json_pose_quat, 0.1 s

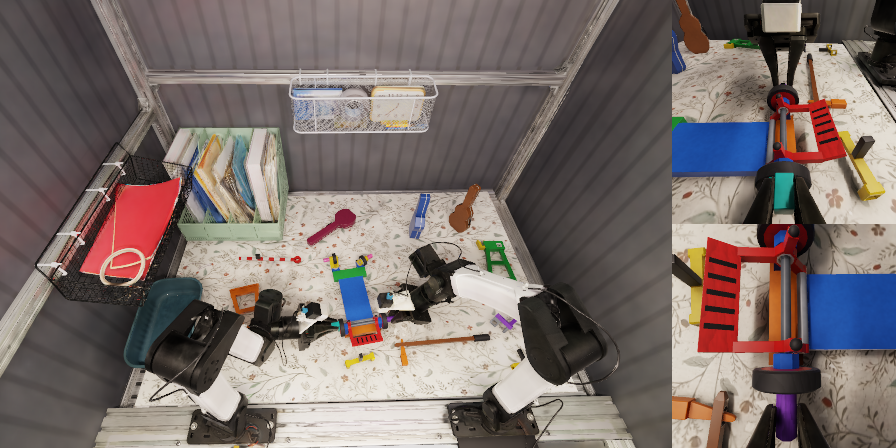R 239 -101 52, -9 55 -83, 99 15 -1, 13. L 213 70 69, 14 -95 -26, -99 -14 -3, 12. Camera -107 67 894, 63 -1 -78, -2 -100 0
{"right": {"position": [0.239, -0.101, 0.052], "rotation": [0.223, -0.626, -0.724, -0.187], "gripper": 0.013}, "left": {"position": [0.213, 0.070, 0.069], "rotation": [0.390, 0.595, -0.527, 0.465], "gripper": 0.012}}

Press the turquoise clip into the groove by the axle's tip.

{"right": {"gripper": 0.000}, "left": {"position": [0.211, 0.072, 0.065], "rotation": [0.390, 0.606, -0.524, 0.455], "gripper": 0.000}}
